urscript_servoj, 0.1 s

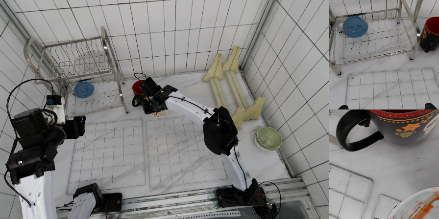R joints 44 129 115 -46 0 25, 407 79 111, 36 33 -87, 37 -91 -20, 13. L joints 16 46 65 -56 13 9, 242 336 309, 82 1 -58, 0 -100 0, 69. Camera -100 0 864, 55 0 -83, -4 -100 -3
servoj([0.7598, 2.2556, 1.9987, -0.8009, -0.0047, 0.4287]) # right
rq_move(219) # right
servoj([0.2779, 0.7951, 1.1365, -0.9696, 0.2186, 0.1609]) # left
rq_move(65) # left

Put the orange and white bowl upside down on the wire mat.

servoj([0.8110, 2.1664, 1.9554, -0.6555, -0.0652, 0.5657]) # right
rq_move(255) # right
rq_move(62) # left
